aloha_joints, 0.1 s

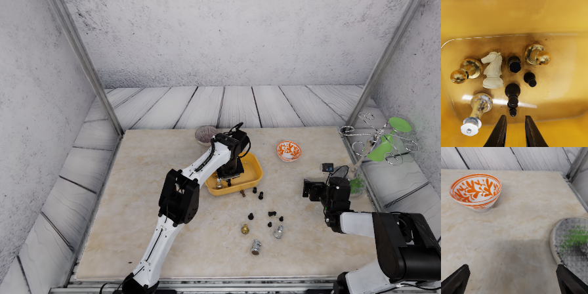R joints -1 89 25 34 3 -1, 392 -319 81, 88 -7 -48, -5 -100 5, 96. L joints -34 143 131 -70 -3 -46, 436 27 53, 15 -3 -99, 23 -97 6, 19. Camera -122 55 887, 66 1 -76, 0 -100 -1
[-0.596, 2.490, 2.288, -1.225, -0.044, -0.811, 0.20, -0.021, 1.554, 0.442, 0.598, 0.051, -0.012, 1.00]

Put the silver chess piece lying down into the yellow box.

[-0.588, 2.506, 2.511, -1.442, -0.045, -0.795, 0.20, -0.013, 1.542, 0.442, 0.580, 0.060, -0.006, 1.00]
